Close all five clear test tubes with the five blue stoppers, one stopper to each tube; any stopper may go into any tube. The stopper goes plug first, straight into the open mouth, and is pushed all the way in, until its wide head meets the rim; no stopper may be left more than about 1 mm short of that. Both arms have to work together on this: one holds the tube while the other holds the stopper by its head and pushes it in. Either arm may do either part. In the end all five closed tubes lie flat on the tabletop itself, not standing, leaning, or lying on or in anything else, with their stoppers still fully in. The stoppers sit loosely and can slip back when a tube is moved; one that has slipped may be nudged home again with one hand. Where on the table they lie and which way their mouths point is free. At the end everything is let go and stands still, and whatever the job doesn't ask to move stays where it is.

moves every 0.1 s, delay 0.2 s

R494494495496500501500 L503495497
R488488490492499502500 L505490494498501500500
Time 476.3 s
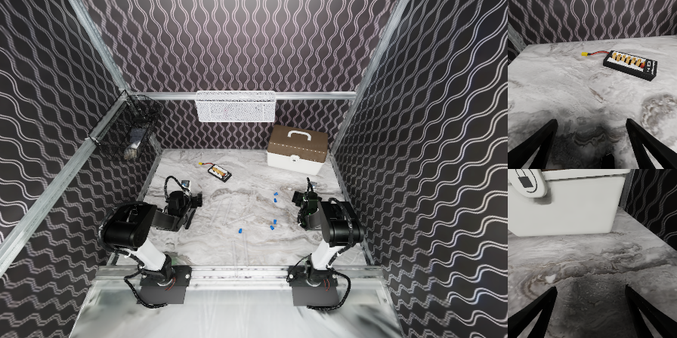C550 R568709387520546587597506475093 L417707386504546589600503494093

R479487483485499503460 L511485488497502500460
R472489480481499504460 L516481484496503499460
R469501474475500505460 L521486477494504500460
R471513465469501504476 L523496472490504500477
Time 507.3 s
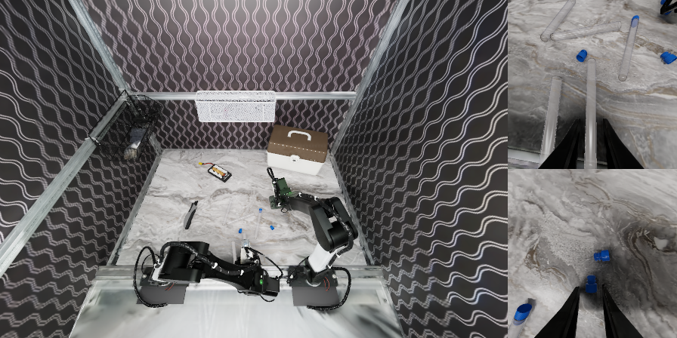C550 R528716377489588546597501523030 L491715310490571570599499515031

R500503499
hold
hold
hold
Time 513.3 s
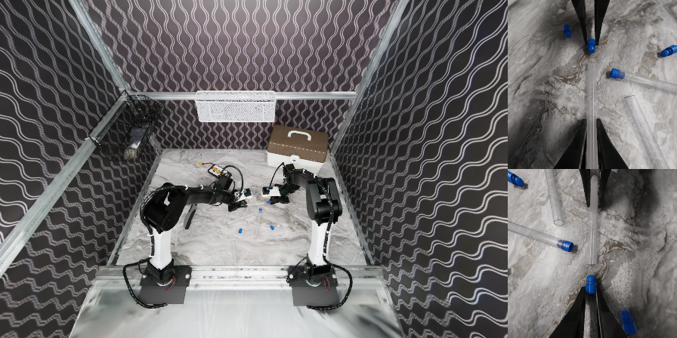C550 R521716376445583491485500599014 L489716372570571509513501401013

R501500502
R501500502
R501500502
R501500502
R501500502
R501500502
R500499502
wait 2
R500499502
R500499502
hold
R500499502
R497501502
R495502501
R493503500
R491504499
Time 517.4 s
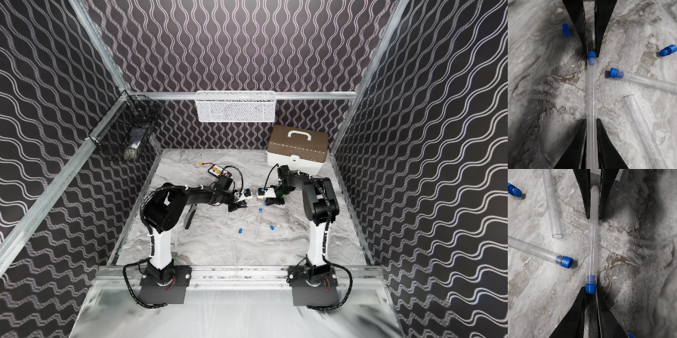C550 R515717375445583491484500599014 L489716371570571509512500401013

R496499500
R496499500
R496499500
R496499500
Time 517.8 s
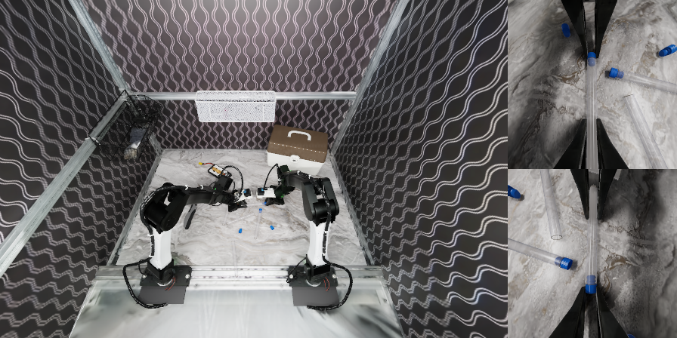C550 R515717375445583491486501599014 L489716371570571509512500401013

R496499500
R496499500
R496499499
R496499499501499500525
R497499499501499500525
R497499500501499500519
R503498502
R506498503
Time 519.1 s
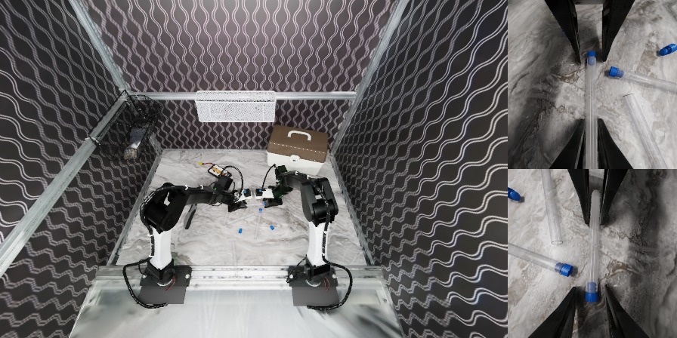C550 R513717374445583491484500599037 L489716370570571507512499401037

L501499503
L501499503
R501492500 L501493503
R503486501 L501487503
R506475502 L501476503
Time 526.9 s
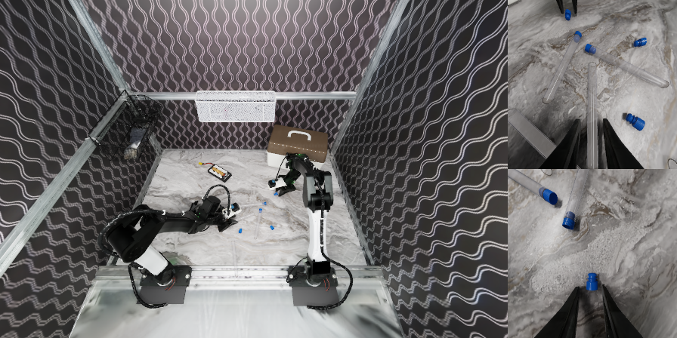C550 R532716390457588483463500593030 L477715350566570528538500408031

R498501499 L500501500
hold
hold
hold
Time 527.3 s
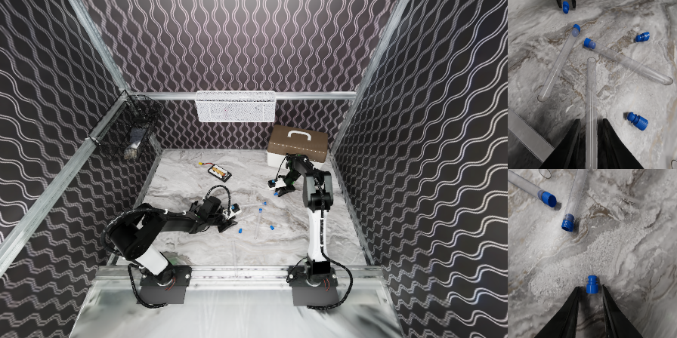C550 R531717390455588482464501593030 L477716350566570527538499408031

hold
R501500500500500500477 L500500500500500500477
R501500500500500500477 L500500500500500500477
R501500500500500500490 L500500500500500500490
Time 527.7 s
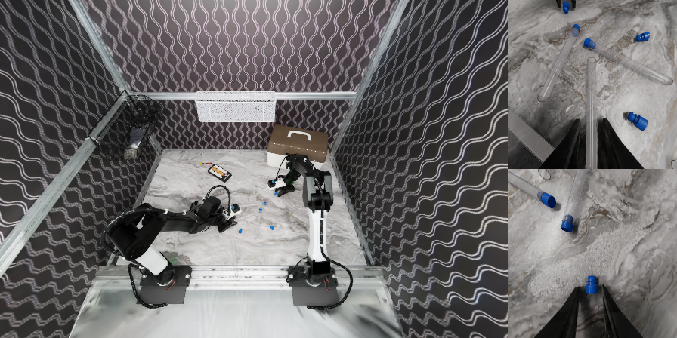C550 R531717390455588482464500593018 L477716350566570527538499408019

R500500500500500500495 L500499500500500500495
R500500500500500500495 L500500500500500500495
R500500500500500500495 L500499500500500500495
R500479500 L500478500
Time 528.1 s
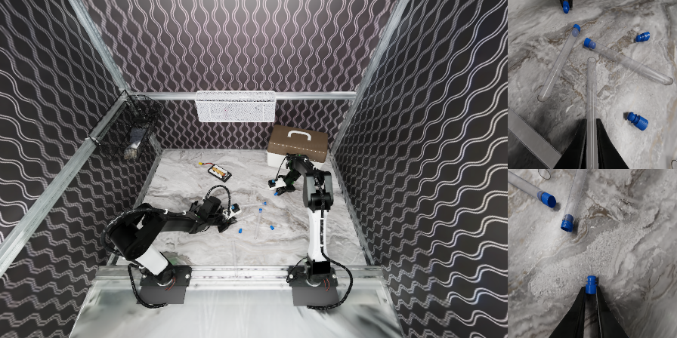C550 R531717390455588483465500594014 L477716350566570527538500408013

R500457500 L500457500
R500459501500502501490 L504451509500502500490
R500468501501503501490 L510454520501504499490
R501482496499505502490 L512478527498507501490
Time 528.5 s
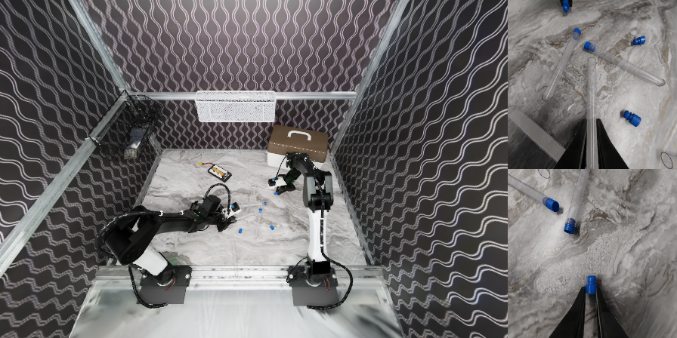C550 R531711391455587483465500594014 L477707351566569528539500408013

R502486498500506502490 L511496528496509503490
R501487499500507503490 L511504529496510504490
R501487502502508504490 L514501529497512502490
R499487505504509504490 L517496532499513500490
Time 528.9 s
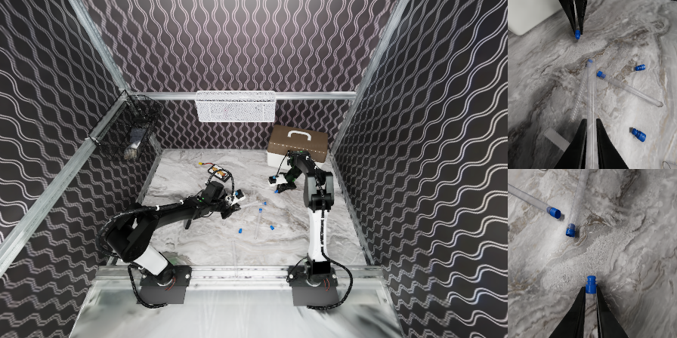C550 R532712390452586481470505595014 L482702363567570525534500406013

R499487506504509504490 L517495533499513499490
R496489508505509504490 L517499532499513500490
R494492508505509504490 L516503531498513500490
R493494507505508504490 L515505529498513500490
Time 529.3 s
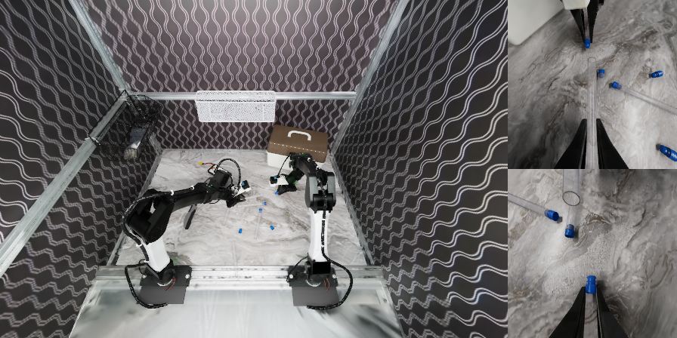C550 R532713389448584483478506597014 L488701376568570519526501403013

R491493508506506503490 L510514519498511500490
R490491509507503503490 L505520509497508500490
R489489509507502502490 L501522501497506500490
R491488508507501501490 L501519502498505499490
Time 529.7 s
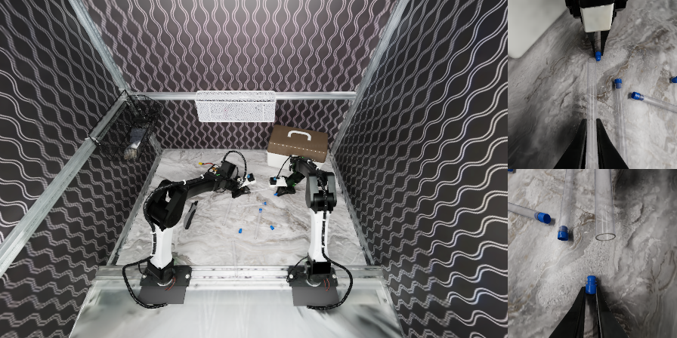C550 R531717389445582486484507599014 L493706385569571513517502402013

R491489507506500500490 L502511504499504498490
R490490505506499500490 L503506506501504497490
R491491504505499500490 L503503506501503496490
R491492503505499500490 L502502505501503496490
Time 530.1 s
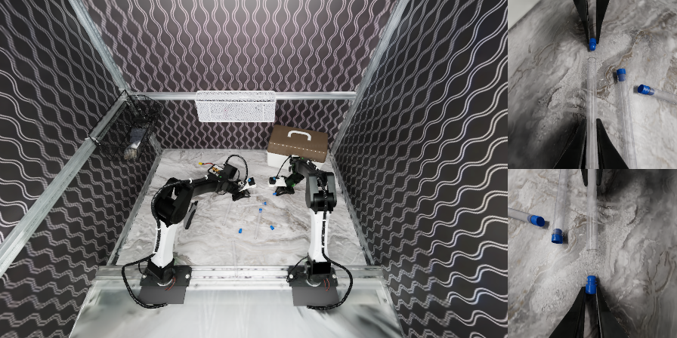C550 R529717390444582488486505599014 L493713385568573509515498401013

R492493503505499499490 L502503504501502496490
R492494503505499499490 L501505503501502497490
R492495502504499498490 L500506502500502497490
R494495502504499498490 L499506500
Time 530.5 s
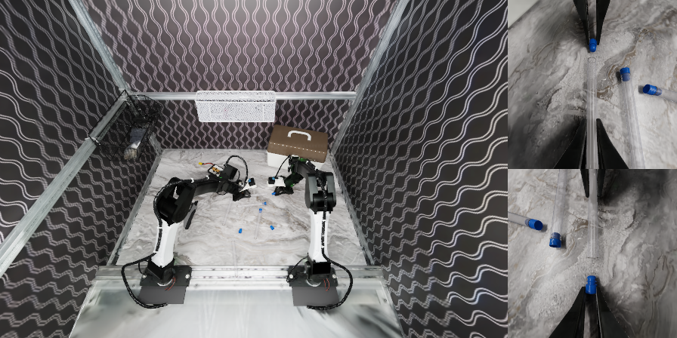C550 R527717390443581489486504599014 L494714386569572510514500401013

R496494502504499498490 L499505499
R497494502504499498490 L498504498
R498495502504499497490 L498503498
R498494502504499497490 L498503498
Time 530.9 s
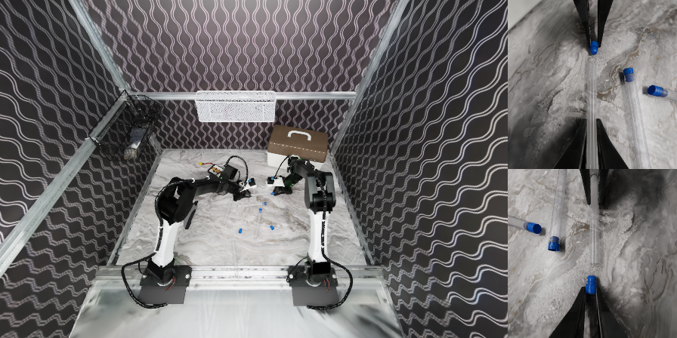C550 R526717390442581489486503599014 L494715387569571510514501401013

R498494502503499497490 L498503497
R500495502503499498490 L498503498
R502495502 L499502497
R502495502 L500501498
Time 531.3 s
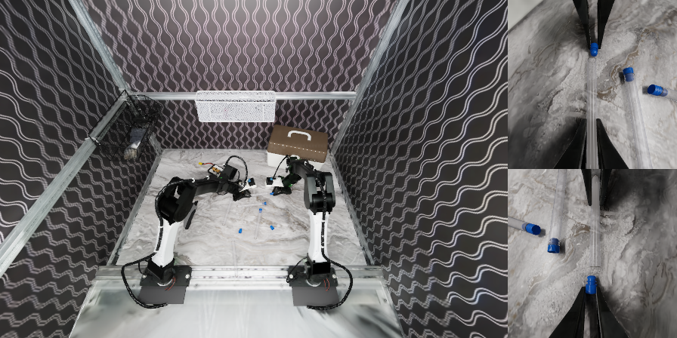C550 R525717390444582490485502599014 L493716387570570509513500401013

R501496502 L500501498
R501497501
hold
hold
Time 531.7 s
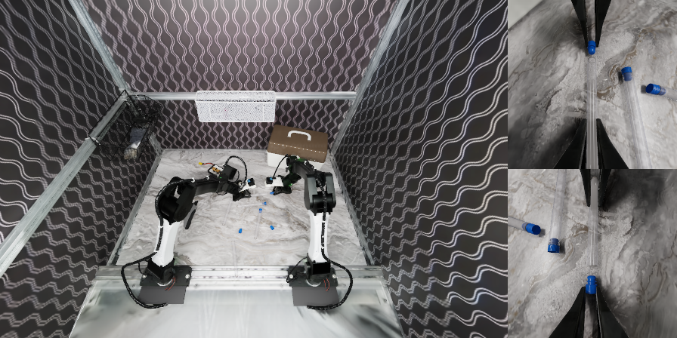C550 R526716390445583491485500599014 L494716386571570508512499401013

hold
R497500499
R494501499 L500502500
R492502499 L500502500
R492503498 L500502500
R492502498 L500502500
R494501498 L500502500
R496500500 L500502500
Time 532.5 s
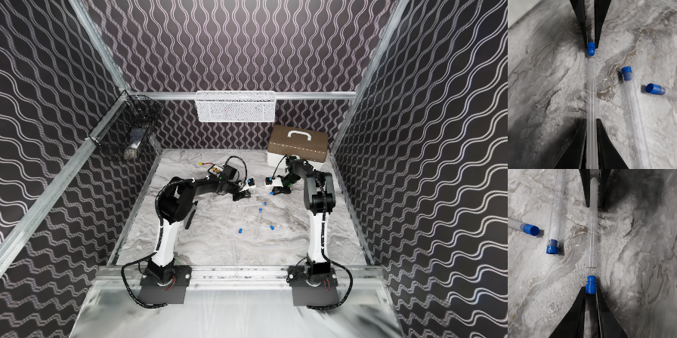C550 R524717390445583491485500599014 L494716386571570508512499401013

R497500500 L500502500
R497500499 L500502500
R497500499 L500502500
R497500499 L500502500
R497500499 L500502500
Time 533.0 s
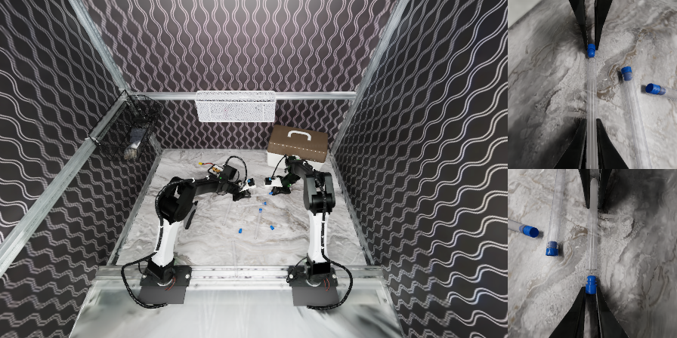C550 R524717390445583491485500599014 L494716386571570508512499401013

L500502500
hold
hold
hold
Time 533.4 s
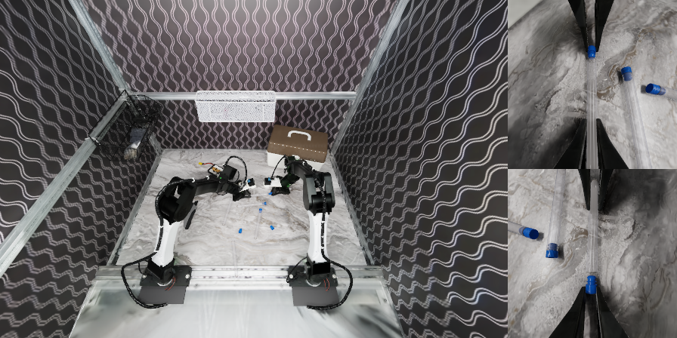C550 R524717390445583491485500599014 L494716386571570508512499401013

R498500500 L499502500
R497500499
R495500499
R493500499
R493499500
R493499500
R493500499
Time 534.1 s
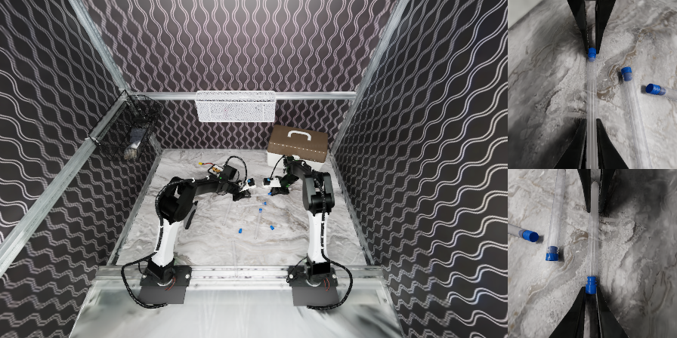C550 R522717390445583491485500599014 L494716386571570508512499401013

R493500499
R493500499
R493500500
R495500500
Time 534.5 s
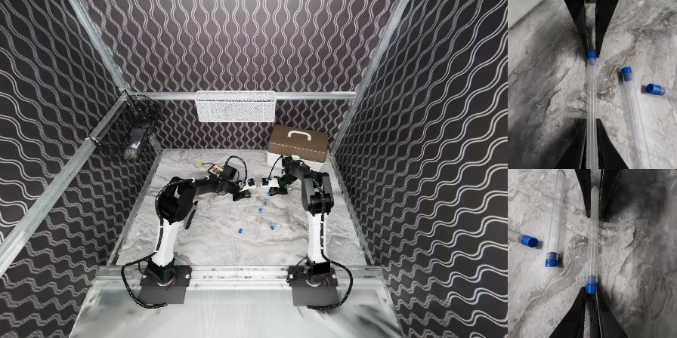C550 R520717389445583491485500599014 L494716386571570508512499401013

R495500500
R495500500
R495500500
R495500500
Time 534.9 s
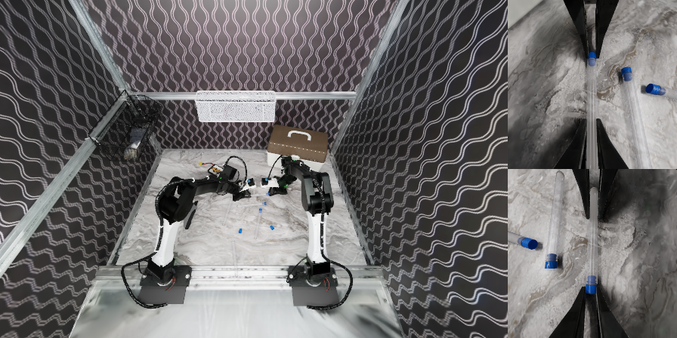C550 R520717389445583491486501599014 L494716386571570508512499401013

R495500500
R495500500
R495500500
R496500500
R496500499
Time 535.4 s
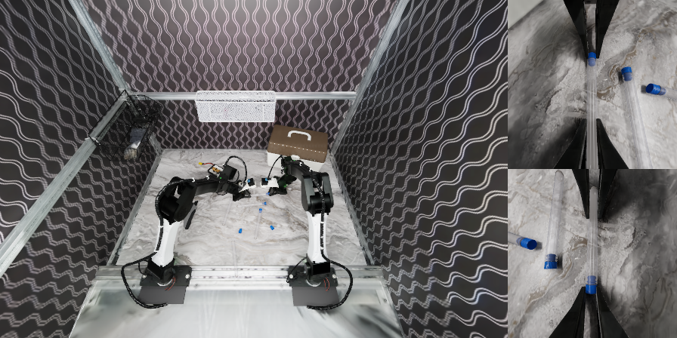C550 R520717390445583492486500599014 L493716386571570508513499401013

R497500498
R497500498
R498500498
R498500498
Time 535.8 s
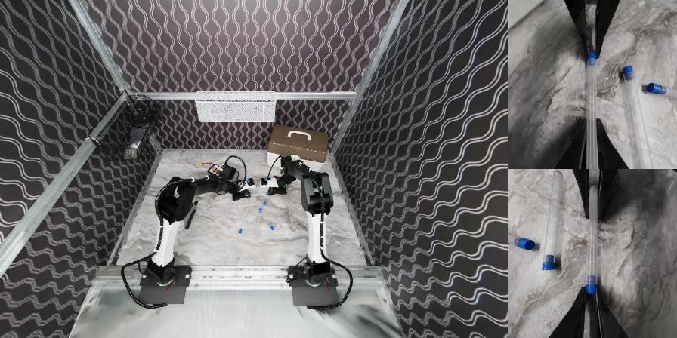C550 R519717390445583492485499599014 L493716387571570508513499401013

R498500498498500501525
R498500498498500501525
R499500498498500501519
R507501501
R512502503499503498500
R512502504499503498500
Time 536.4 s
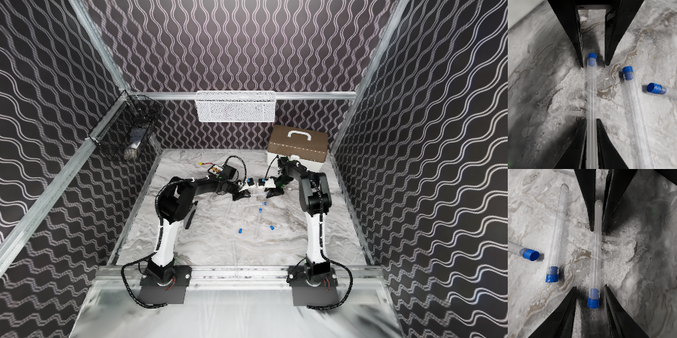C550 R515716388443582490482500598037 L493716387571570508513499401013

R509502503 L499502500500500501526
R505502502 L499502500501500501526
R502502501 L500501500500500501520
R501502501
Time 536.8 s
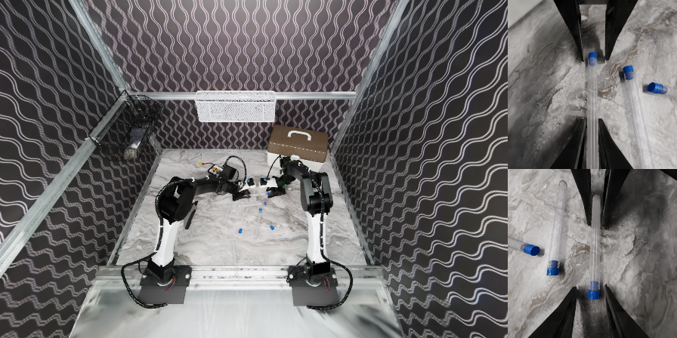C550 R518716389443582490485501599037 L493716386572569508512499401038

R501502502
R501502501
R502496501 L499493500
R504491500 L499487500
